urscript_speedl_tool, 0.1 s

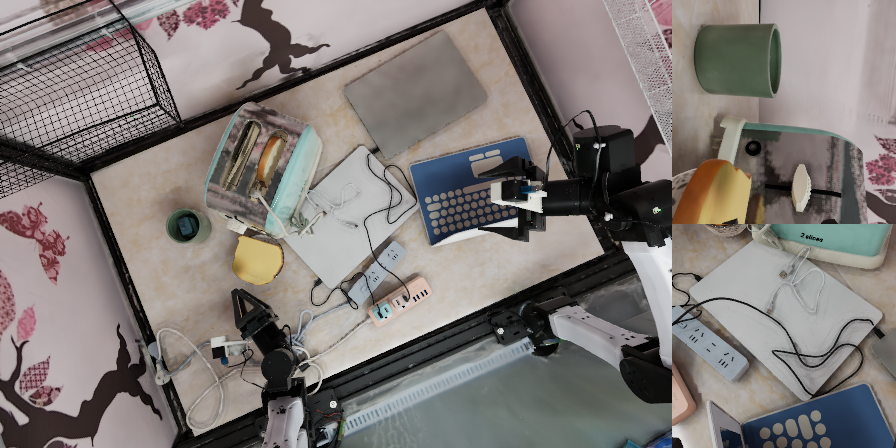R 266 678 86, -76 65 2, 4 2 100, 93. L -207 842 -94, -59 15 79, -7 -99 13, 33. Camera 959, 0 100 7, 100 0 0

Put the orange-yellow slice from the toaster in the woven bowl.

speedl(in_tool([0.000, 0.000, 0.000, 0.00, 0.00, 0.00]), a=5) # right
rq_move(8) # right
speedl(in_tool([0.002, 0.171, -0.069, 0.01, -0.02, -0.02]), a=5) # left
rq_move(135) # left
